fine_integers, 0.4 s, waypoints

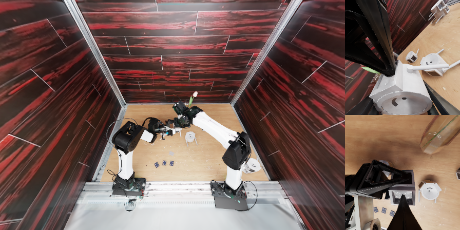R 350 7 176, 32 23 -92, 21 -96 -16, 0. L 370 16 131, 27 -96 -5, -61 -13 -78, 72. Camera -58 26 795, 63 4 -78, 5 -100 -1
35010,656,17599,-28837,-2662,-5185,0,37017,1602,13145,9549,-18643,19498,7183

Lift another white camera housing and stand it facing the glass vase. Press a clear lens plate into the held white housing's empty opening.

35478,637,14597,-29507,-2950,-1740,0,36281,1001,14757,8493,-18682,19970,3110
